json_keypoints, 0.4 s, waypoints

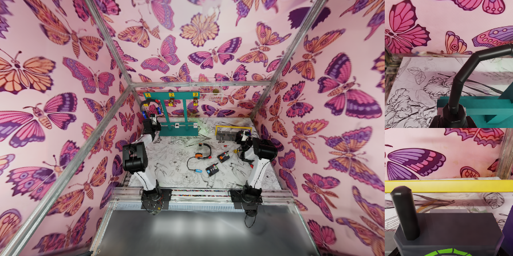R 475 -386 55, 99 -9 -11, -9 -100 0, 74. L 526 375 159, 90 1 -43, 1 -100 0, 20. Camera -107 35 872, 63 3 -78, 2 -100 -2
{"right": {"points": [355.8, -375.2, 68.6, 478.7, -338.7, 55.4, 470.4, -432.5, 55.2]}, "left": {"points": [417.9, 373.6, 210.5, 526.6, 354.6, 159.1, 526.2, 394.8, 159.1]}}

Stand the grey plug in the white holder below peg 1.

{"right": {"points": [306.8, -362.6, 118.3, 426.2, -322.2, 92.0, 418.7, -414.8, 82.1]}, "left": {"points": [417.9, 373.6, 210.5, 526.5, 361.6, 159.1, 526.2, 387.7, 159.1]}}
